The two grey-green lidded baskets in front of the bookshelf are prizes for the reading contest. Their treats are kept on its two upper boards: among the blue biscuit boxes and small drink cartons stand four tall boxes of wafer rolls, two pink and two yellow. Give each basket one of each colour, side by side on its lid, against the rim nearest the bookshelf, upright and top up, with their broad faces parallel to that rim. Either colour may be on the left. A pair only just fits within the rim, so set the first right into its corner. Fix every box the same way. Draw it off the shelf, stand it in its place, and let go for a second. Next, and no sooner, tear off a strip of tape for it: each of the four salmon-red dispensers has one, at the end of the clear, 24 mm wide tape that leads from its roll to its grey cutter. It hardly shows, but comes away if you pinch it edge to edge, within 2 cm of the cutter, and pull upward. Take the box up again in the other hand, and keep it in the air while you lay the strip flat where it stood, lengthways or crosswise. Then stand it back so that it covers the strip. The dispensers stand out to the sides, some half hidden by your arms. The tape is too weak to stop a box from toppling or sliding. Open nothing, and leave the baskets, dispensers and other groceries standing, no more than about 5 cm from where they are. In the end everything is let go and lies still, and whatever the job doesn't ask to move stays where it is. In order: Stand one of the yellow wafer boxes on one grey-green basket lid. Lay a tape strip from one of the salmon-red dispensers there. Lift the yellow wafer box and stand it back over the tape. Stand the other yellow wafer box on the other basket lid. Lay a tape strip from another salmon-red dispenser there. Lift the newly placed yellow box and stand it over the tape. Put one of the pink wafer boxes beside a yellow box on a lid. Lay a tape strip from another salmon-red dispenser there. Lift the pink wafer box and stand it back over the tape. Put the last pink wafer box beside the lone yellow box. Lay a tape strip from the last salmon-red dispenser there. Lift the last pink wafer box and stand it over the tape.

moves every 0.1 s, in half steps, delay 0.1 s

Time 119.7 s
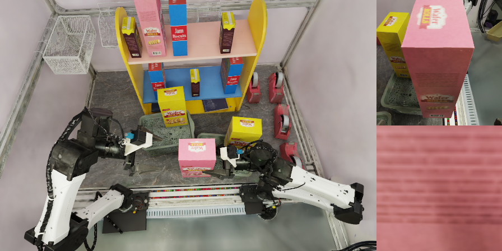C562 R508673305400501498498500600061 L482652300591541499498503400087

L559522524505488494500
L564512537507482493500
L565504539509482491500
L548492539509482491500
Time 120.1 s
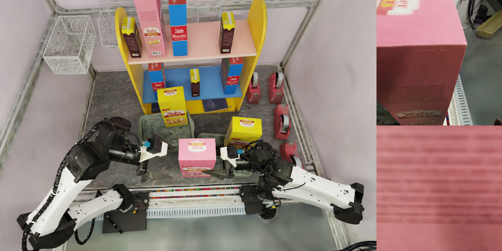C562 R508673305400501498498500600061 L491658298591541496495502400087

L545494539507482493500
L543494535507484493500
L544498530505488494500
R501502494 L544502527505492494500
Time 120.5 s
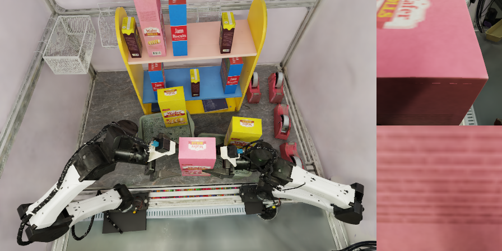C562 R508673306400501501501499600061 L494658301591541502501504400087

R499504491 L547506520504496495500
R498504487500492500490 L549510516
R497504485500490500490 L550512511
R494506482500488500490 L552514507499506496500
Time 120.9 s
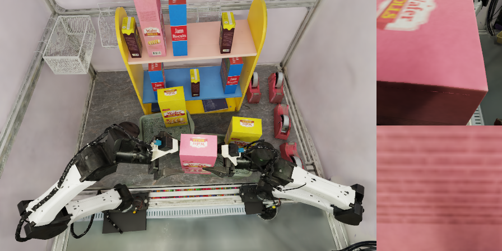C562 R509673308400500505505500600061 L496658303591540509507506400087

R495506479500486497490 L554518506498510497500
R492508476500486497490 L554518500496512498500
R493508473500484497490 L552518497496514498500
R493508473500482497490 L551518495496516498500
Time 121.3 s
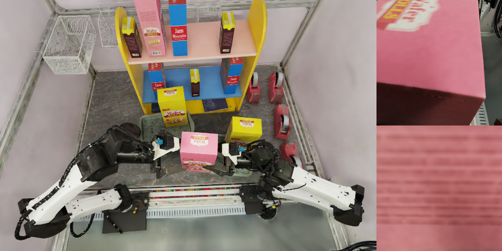C562 R509673309400500507507500600061 L497658304591539512510507401087

R492508471500482497490 L550518494496516498500
R492508471500482497490 L549518492494518499500
R493508470500482497490 L549520492494518499500
R492508469500482497490 L549518492494518499500
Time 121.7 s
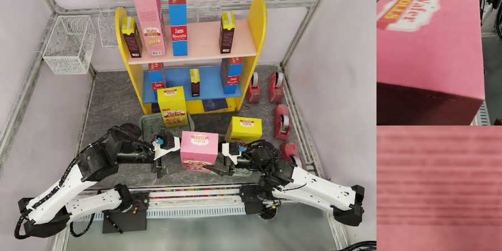C562 R509672309400500507507500600061 L497658305591539513511507401087

R492508469500482497490 L549518492494518499500
R492508469500482497490 L547520490494518499500
R492508469500482497490 L547520490494518499500
R492508469500482497490 L547520490494518499500
R492508469500480497490 L547520490494518499500
R492508469500480497490 L547520490494518499500
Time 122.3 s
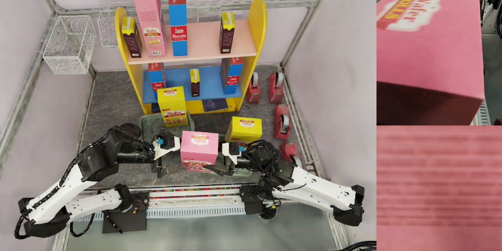C562 R509673309400500507507500600061 L497658305591539513511508401087

R492508469500480497490 L547520490494518499500
R492508469500480497490 L500500500500500500500
R492508469500480497490
R492508469500480497490
R493506470502482499490 L506498501
R497504472502484499490 L510496503
R498502474502484499490 L511496505
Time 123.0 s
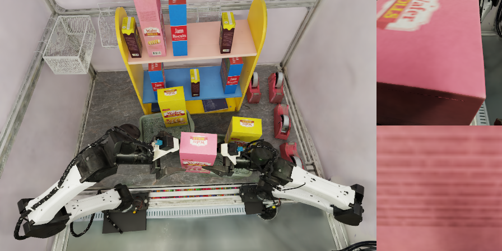C562 R509673309400501506506500600061 L496658304591540513511507401087

R497502475502486499490 L509494506
R497502475502486499490 L510494507
R497502475502486499490 L509496506
R498502477502486499490 L510496507
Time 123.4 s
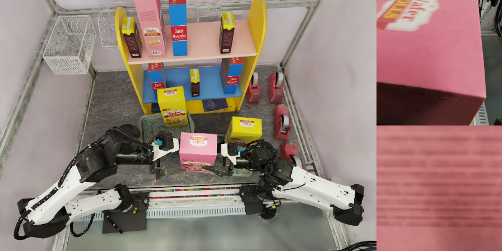C562 R509673309400501505505500600061 L496658304591540513511507401087

R498502477502486499490 L510496507
R498502477502486499490 L510496507
R498502477502486499490 L510496507
R498502477502486499490 L511496509
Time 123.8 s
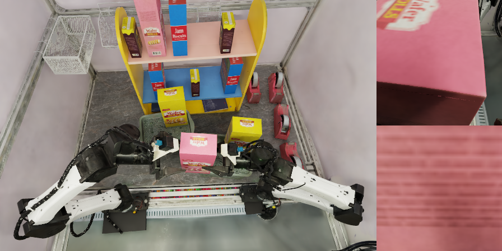C562 R509673309400501505505500600061 L496658304591540512511507401087

R498502477502486499490 L510496507
R498502477502486499490 L510494507
R498502477502486499490 L500486507502508496506
R498502477502486499490 L492478506499518496506
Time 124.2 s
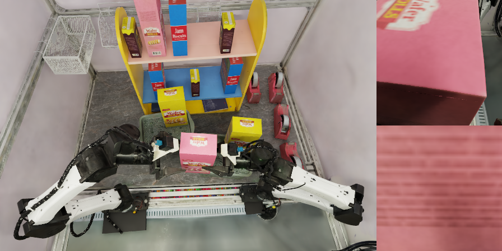C562 R509673309400501505505500600061 L496658303591540512510506401089

R498502477502486499490 L488476504501518494500
R499502478502488499490 L487476507504510495500
R500504480502488499490 L485478503509506496500
R499504486502492499490 L484476509509500496500
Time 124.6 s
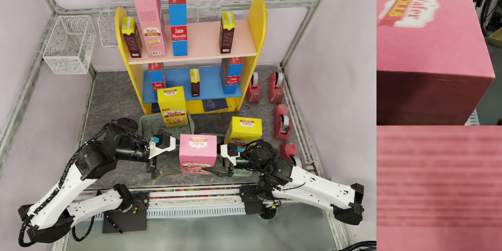C562 R508673306400501501501500600061 L494657302592539501500501400092

R501504492 L489476515512496496500
R501502522498512501490 L490480507508498497500
R501502536497520500490 L492486503506498498500
R501502536497520500490 L492488503
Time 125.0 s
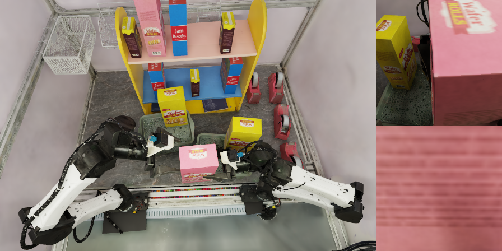C562 R508673301401501489489498599061 L493656303592538503502504400092

R501502532497520500490 L492488503
R502502526497516500490 L492488503
R500502520497514500490 L492488503
R499504513497508500490 L494492502
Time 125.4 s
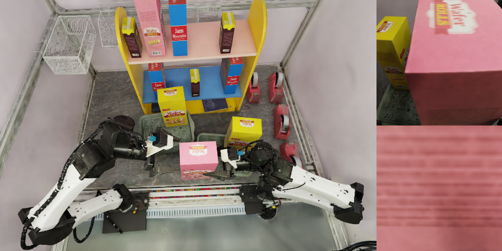C562 R508673303400500495495498600061 L493655304593538504502505400092

R499504508497506500490 L497496502
R500504503 L498500501
R500504500
R500504497
